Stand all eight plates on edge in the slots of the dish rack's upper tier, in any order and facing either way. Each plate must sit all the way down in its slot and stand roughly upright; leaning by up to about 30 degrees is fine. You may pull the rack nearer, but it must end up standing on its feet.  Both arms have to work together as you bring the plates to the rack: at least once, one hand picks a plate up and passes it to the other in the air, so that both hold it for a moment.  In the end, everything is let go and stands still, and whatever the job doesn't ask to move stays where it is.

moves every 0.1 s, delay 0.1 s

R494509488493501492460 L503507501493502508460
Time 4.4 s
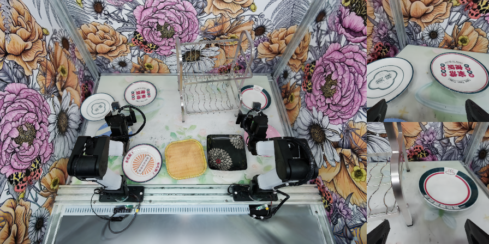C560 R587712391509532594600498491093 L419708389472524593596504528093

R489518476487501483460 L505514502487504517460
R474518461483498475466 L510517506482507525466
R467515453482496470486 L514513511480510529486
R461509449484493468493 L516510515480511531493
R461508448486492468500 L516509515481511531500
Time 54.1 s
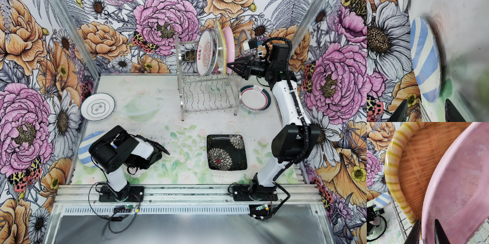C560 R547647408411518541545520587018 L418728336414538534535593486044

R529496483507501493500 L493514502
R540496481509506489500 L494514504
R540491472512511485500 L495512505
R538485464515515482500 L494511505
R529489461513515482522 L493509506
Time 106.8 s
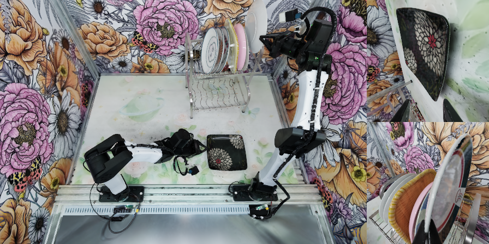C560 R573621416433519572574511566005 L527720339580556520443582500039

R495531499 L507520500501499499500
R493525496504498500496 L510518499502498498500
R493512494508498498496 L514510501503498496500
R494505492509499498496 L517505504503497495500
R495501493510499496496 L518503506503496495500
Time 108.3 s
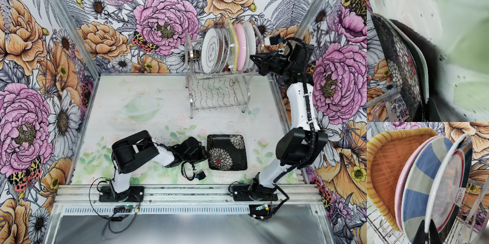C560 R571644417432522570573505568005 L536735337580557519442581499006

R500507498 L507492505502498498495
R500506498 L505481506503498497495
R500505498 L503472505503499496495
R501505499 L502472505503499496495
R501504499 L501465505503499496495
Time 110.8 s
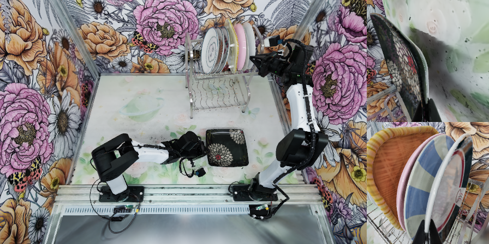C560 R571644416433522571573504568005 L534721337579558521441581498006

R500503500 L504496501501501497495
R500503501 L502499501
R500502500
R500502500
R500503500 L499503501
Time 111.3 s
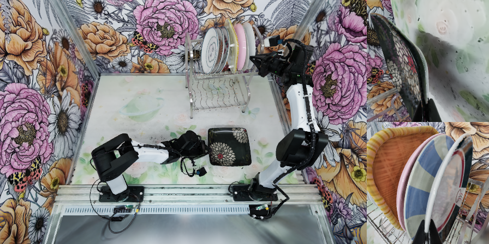C560 R571644416433522571573504568005 L536718337582554521445584500006

R500502500 L499504500
R501502501 L499504500
R500502501 L499504500
R500502501 L499504500
L499504500
L499504499
L499504500
R500501501500500500514 L499504500
R500501501500500500513 L499504499
R500500501501500499510 L499504499
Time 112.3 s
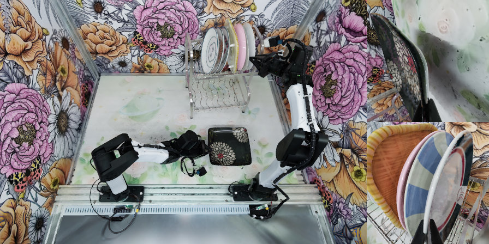C560 R571647415433525570574510567017 L536718337582553521445584500006

R501491502506500497500 L499503500
R501488502508500497500 L499503500
R501488502508500497500 L499502500
R501489502507500497500 L498491503493490498495
R501490501507499498500 L496480506487480495495
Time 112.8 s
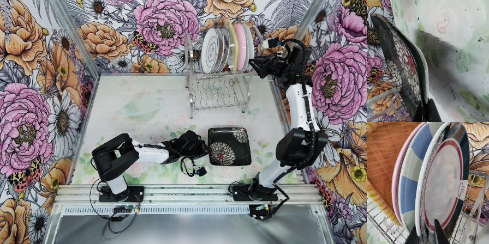C560 R571647416433525570574509567017 L536718338582554521445584499006

R507491491504499498500 L499457507483473490495
R513492480502498499500 L503434508482469484495
R532493473500507496500 L511411504484470478495
R549492468499517494500 L516399504486470474495
R552495464498526491519 L512399505486470473495
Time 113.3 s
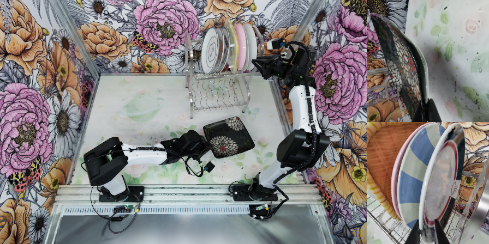C560 R580646412439525575578504563017 L538701340580548537463587467006

R548501463497531489519 L506405505486470474495
R541516464495533489514 L497414506485469476495
R539526467493533490500 L490417506486469477495
R540536468492534490500 L482418507487468476495
R541539469492534490500 L476416509488468475495
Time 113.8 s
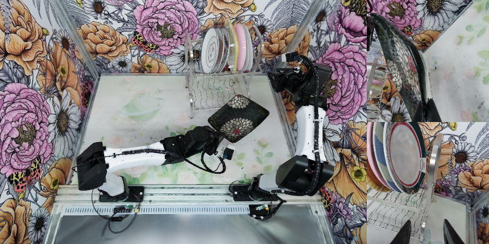C560 R596653398476536590596492528040 L544672340577533554501584446006

R538541465493534490500 L471415511489469474495
R536539462494533490500 L468415514490469473495
R529535462495528491500 L466416518491471471495
R525531465496524492500 L466418520491473470495
R517525471497518495500 L470420528492477470495
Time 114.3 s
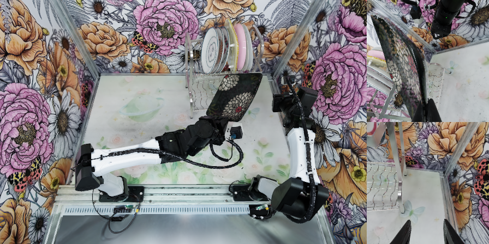C560 R607672383514548587598481495040 L540644345567518572543569442006

R510522476498512497500 L474423535492481470495
R505510485500508499500 L481434546494484473495
R502501492501505500500 L486451556494486477495
R501495498502503501500 L492470561493490483495
R500495499 L496480560493494486495
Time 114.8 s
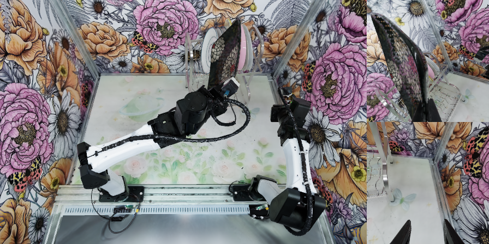C560 R609679377524550583596477487040 L534618360556501583574544449006

R500495499 L498488559491497488495
R499495499 L496493557490499489495
R499495499 L492502558488499491495
R499495499 L488509558486499492495
R499496499 L486515552485498494495
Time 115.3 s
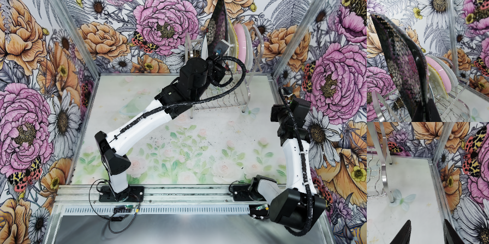C560 R610678377524549583596478485040 L531615391550502586584522451006

R499498500 L485517545485497495495
L486513533488497496495
L487506526492497497495
L491498512496498498495
L493493503
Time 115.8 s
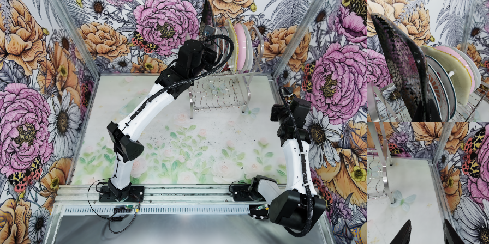C560 R609678377524549584596479485040 L526623409547513587587509452006

L494490496
L495488495503498500495
L494487495503498500495
L493487496503497500495
L493487496503498500495
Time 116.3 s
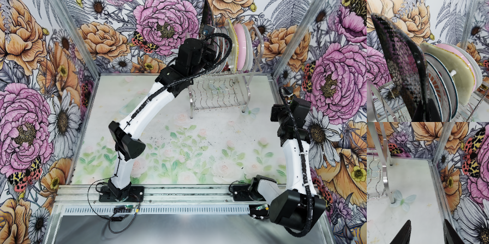C560 R609678377524549584596479485040 L527624409548514587587508451006

L493487496503498500495
L494488496503498500495
L495489496503499500495
L495490497
L496491497
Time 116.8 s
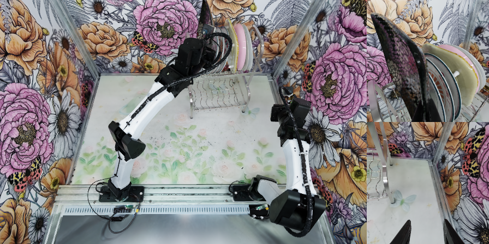C560 R609678377524549584596478485040 L525623409546514588588509453006

L497491496
L497491496
L497492496
L499494497
hold
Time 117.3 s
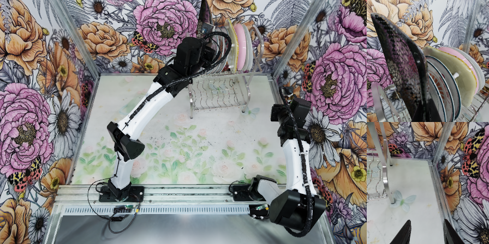C560 R609677377524549584596478485040 L524620408546512588588509453006

L502504502
L503506503
L503505503
L504505502
L503505502
L503505502
L503505503
L503505503
L505513503497500499495
L508522504495499499495
L507530505493499498495
L504536504490499498495
